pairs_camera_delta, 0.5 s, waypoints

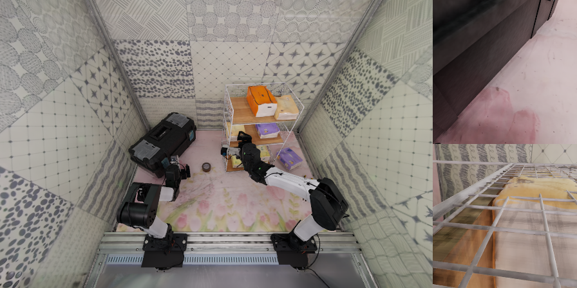R 128 -21 840, -11 -64 76, -2 -76 -65, 92. L -224 139 955, -7 -38 92, 100 -9 4, 93. Camera 892, 1 -63 -77

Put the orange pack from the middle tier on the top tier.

R: position x=-4 y=+8 z=+12 rotation rx=-1.6 ry=+0.1 rz=-0.7 grip=+1 | L: position x=+0 y=+0 z=+0 rotation rx=+0.1 ry=+0.0 rz=+0.0
